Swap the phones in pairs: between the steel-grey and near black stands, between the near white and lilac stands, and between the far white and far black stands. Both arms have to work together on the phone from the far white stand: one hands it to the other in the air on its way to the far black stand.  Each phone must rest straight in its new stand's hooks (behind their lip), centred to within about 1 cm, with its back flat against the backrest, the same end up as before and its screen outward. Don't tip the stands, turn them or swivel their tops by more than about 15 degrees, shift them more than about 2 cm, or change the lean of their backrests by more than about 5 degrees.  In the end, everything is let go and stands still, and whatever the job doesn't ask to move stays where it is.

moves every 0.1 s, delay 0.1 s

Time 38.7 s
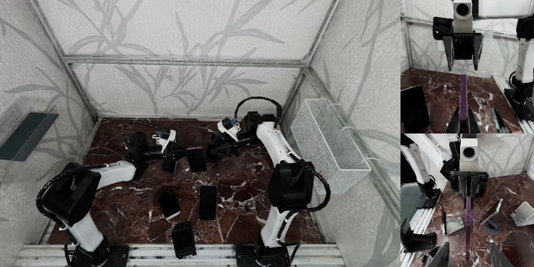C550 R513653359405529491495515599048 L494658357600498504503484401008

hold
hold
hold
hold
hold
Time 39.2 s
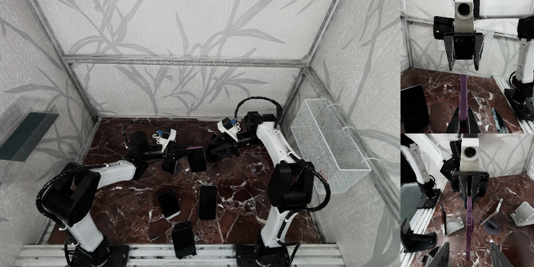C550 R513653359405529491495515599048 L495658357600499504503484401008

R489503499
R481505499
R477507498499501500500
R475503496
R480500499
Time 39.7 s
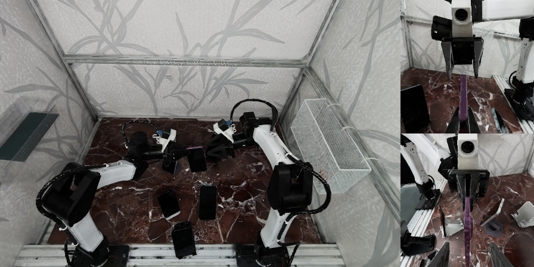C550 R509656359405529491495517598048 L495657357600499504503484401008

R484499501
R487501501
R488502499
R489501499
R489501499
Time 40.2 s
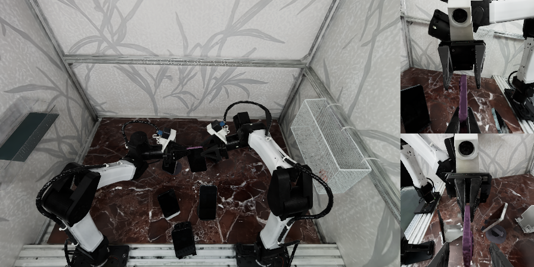C550 R503657359404528491496519598048 L495657357600499504503484401008

R489501498503501498500
R492501498503501498500
R495499498503501498500
R498498499503501498500
R498499498
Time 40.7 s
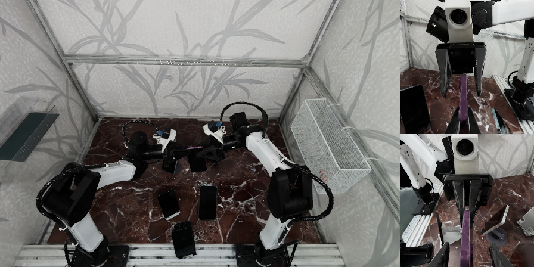C550 R501657359404528491496518598048 L495657357600499504503484401008

R498499498
R498499498
R499499498
hold
hold
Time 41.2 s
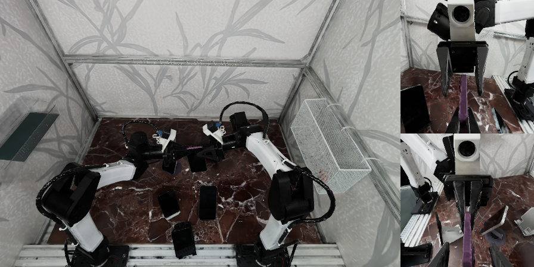C550 R500657359405529492497516599048 L495657357600499504503484401008

hold
hold
hold
hold
R500500499499500501460
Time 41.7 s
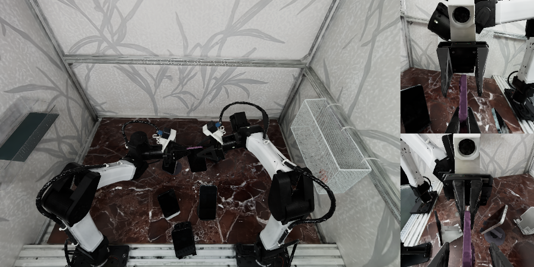C550 R500657359405530492497516599048 L495657357600499504503484401008

R500500499499500501460
R500499499500500501473
R500498500500500500489
R500499500500500500490
R500499500500500500490
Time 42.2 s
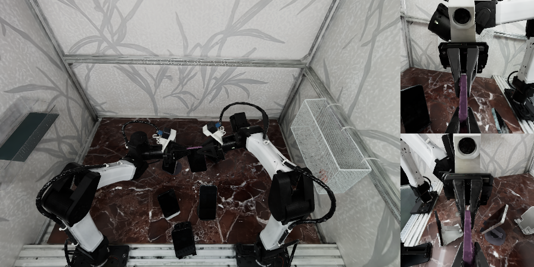C550 R500658359405530492497516599011 L495657357600499504503484401008

R500498500
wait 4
L500500500500500499531
L500500500500500500532
L500501500500500500522
R499497501 L500505500497500501500
R499497501 L500508501496500501500
R499497501 L500509501496500502500
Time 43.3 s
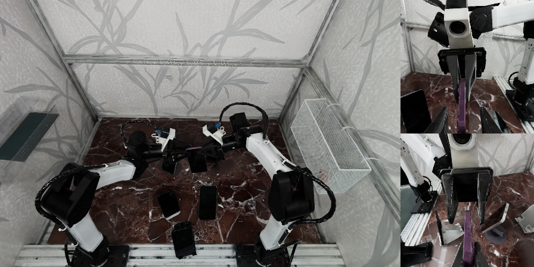C550 R501658359405531492498517598011 L494655357600497504503488401038

R499497501 L488509500496500502500
R499497501 L476510500497500502500
R499498501 L463510497497500502500
L454509496
L462505493
R507497499500501501490 L485508499498499503500
R514495497500504501490 L504514505496495507500
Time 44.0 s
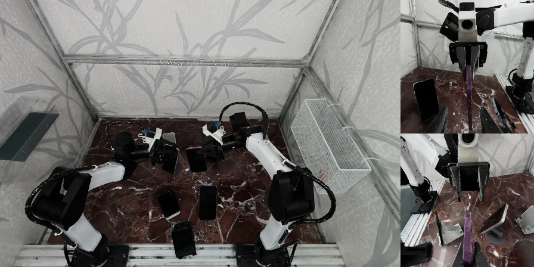C550 R500657359405531492498517599011 L481656359600498508507487401038

R522492495500506501490 L519521514493489511500
R527491491499508500490 L527523524493484515500
R530493491498509500490 L530524530494481517500
R529497489495508500490 L529528533493479519500
R520503491494506500490 L517528526494483516500
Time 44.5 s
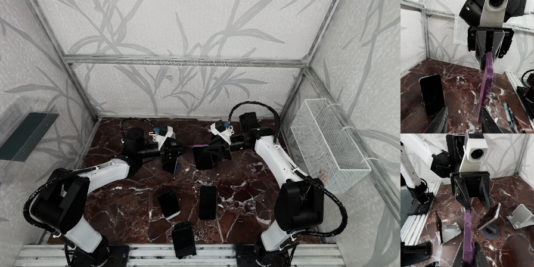C550 R509652357405530502506513599011 L492659365597511521523484404038

R519504491494506500490 L517534528493483517500
R521504490495507500490 L519538531492482518500
R518503491495505500490 L516532525493486515500
R521501492495507500490 L519531523493486516500
R522501491495507500490 L519532526493484518500
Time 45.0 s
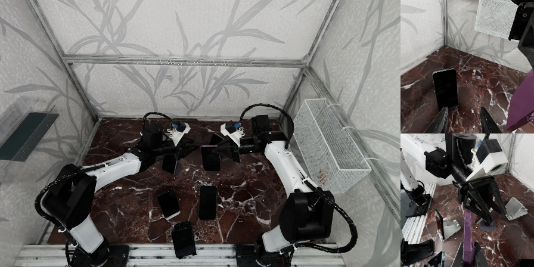C550 R516650355405530509514515598011 L501665372589529537542484411038

R526501489495509500490 L526533531493481520500
R528500488496510500490 L528536529493481521500
R519503489496506500490 L514535521494485517500
R516504490495505500490 L508535520493485516500
R515506492495505501490 L507532519493485515500
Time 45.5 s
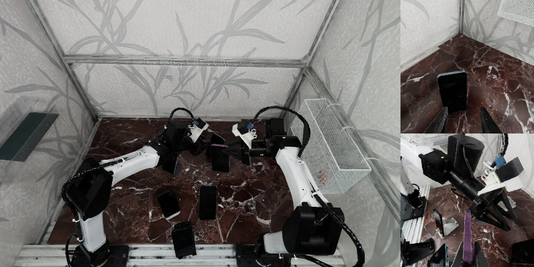C550 R524647353407530519525515596011 L513671380574546549559491420038

R516506492495506501490 L511528521494486514500
R512505492496504501490 L508525512495490511500
R509505492496503501490 L505526508495491510500
R508506494496503501490 L502525509495491509500
R509506494496503501490 L505522511496492508500
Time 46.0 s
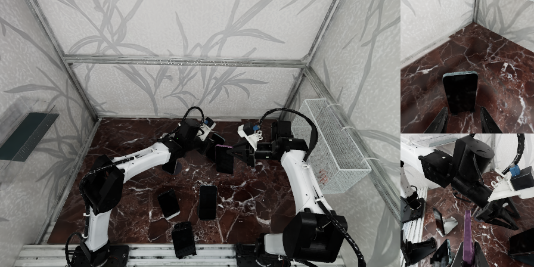C550 R529646352408531524530517594011 L517675386561555557569497428038

R509506494497503501490 L505522508496493507500
R508507494496502501490 L504522507496494507500
R507508495496502501490 L503521506496494507500
R506507495496502501490 L504520507496494506500
R506506495497502501490 L504520506496495506500
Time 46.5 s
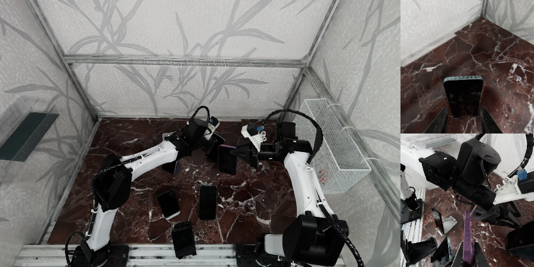C550 R531645351409531527533517593011 L520677389554559560574500433038

R505506495497502501490 L502519504496496505500
R504507495497501501490 L499519502496497504500
R503509496496501501490 L498518501496498503500
R502510497496500501490 L498516502497498503500
R502510497496500501490 L499515502497499503500
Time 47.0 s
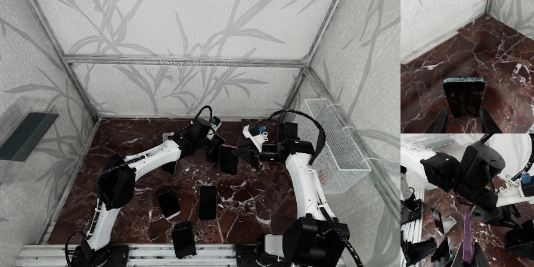C550 R532645350409531528534516592011 L520678389551561561576501435038

R502509497496500501490 L500515502498499502500
R502508498497500501490 L500513501
R501505499 L499510500
R500503500 L499505500
L499503500
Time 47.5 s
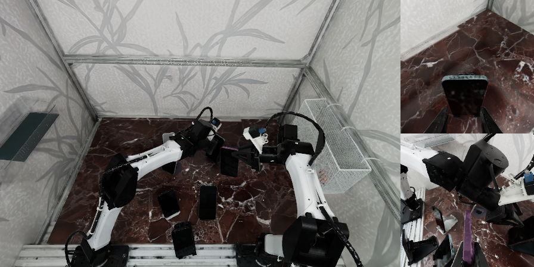C550 R532647349409532528535519592011 L521681390550562560576501435038

L499503500
L499503500
L499503500
L499503500
hold
hold
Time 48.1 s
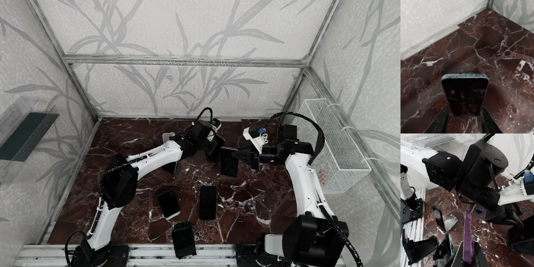C550 R532647350409532528534519592011 L520682389550563560576501435038

hold
hold
L500499500500500500540
L500500500500500500540
L500500500500500500538
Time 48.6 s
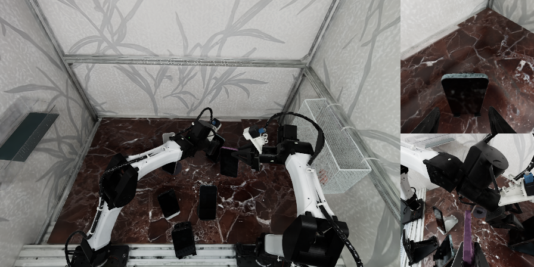C550 R532647350409531527534519592011 L520682389550563560576501435077

L500500500500500500518
L500500500500500500509
hold
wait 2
L506506507
L510512512
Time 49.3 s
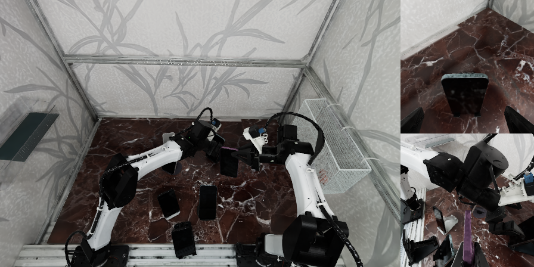C550 R532647350409531527534519592011 L520682390550563560576501435095

L514514515
L511505511
L510496510
L509489511503500498500
L510490512503500497500
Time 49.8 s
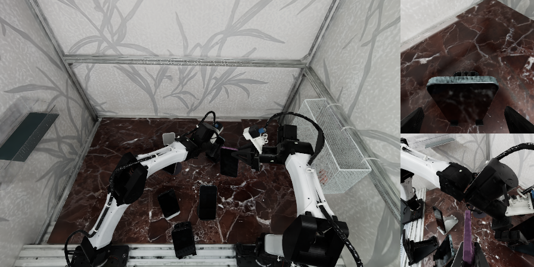C550 R532647350409531527534519592011 L524690393549564559576502435095

L508495509
L507499507
L507498508
L508495508
L507494507
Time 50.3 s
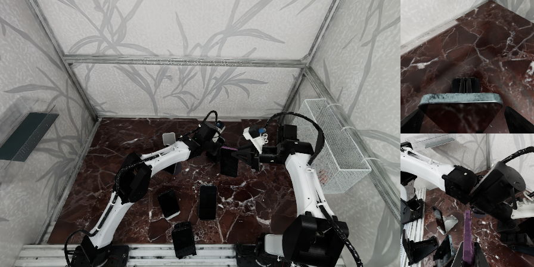C550 R532647350409531527534519592011 L526692396549564559576501435095

L505493505
L503492504
L503491503
L503491503
L502491502
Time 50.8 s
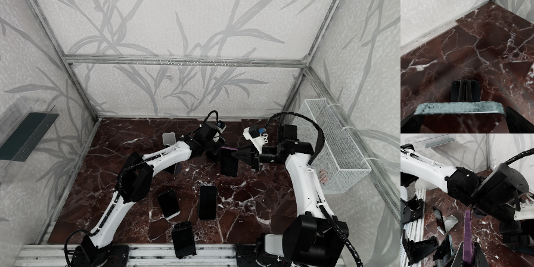C550 R532647350409531527534519592011 L527692397549563560576501435095

L502492502
L501494501
L500496500
L499501499
hold
